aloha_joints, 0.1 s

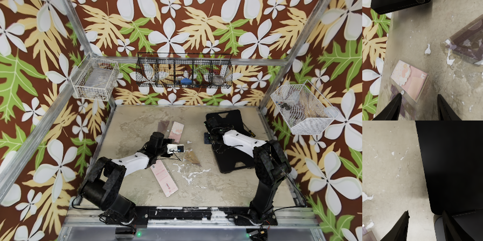R joints 27 107 72 -28 12 24, 405 -127 64, 47 2 -88, 1 -100 -2, 46. L joints -26 89 38 14 12 67, 351 97 91, 61 -52 -59, -73 -8 -68, 49. Camera -103 56 882, 63 0 -78, 1 -100 1
[-0.448, 1.549, 0.663, 0.248, 0.209, 1.162, 0.52, 0.479, 1.871, 1.258, -0.487, 0.201, 0.419, 0.49]

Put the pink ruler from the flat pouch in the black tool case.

[-0.457, 1.547, 0.737, 0.127, 0.074, 0.807, 0.53, 0.299, 1.629, 0.867, 0.031, 0.079, 0.112, 0.51]
